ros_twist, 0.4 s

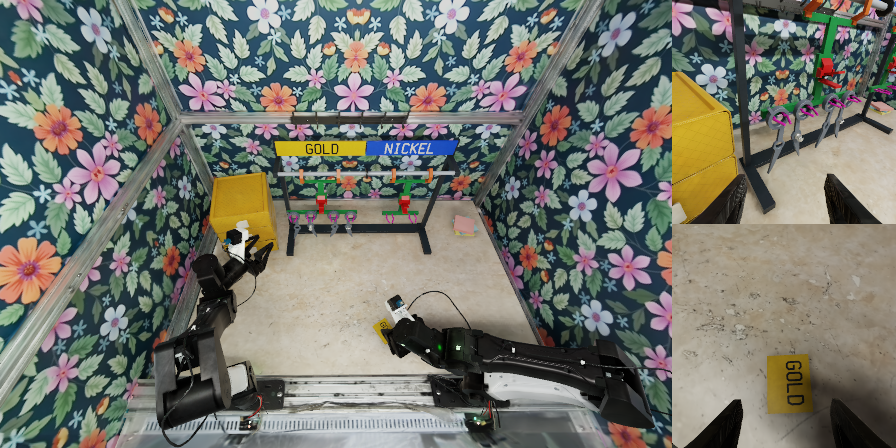R 151 -103 88, 56 33 -76, 48 -88 -3, 62. L 359 277 221, 83 -56 -4, -55 -83 6, 52. Camera -117 68 886, 63 -1 -77, -1 -100 0

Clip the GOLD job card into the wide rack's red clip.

right_twist: {linear: {x: -0.001, y: -0.001, z: -0.001}, angular: {x: -0.01, y: 0.00, z: 0.00}}
right_gripper: {position: 0.063}
left_twist: {linear: {x: 0.015, y: -0.001, z: 0.044}, angular: {x: -0.56, y: 0.43, z: -0.09}}
left_gripper: {position: 0.053}
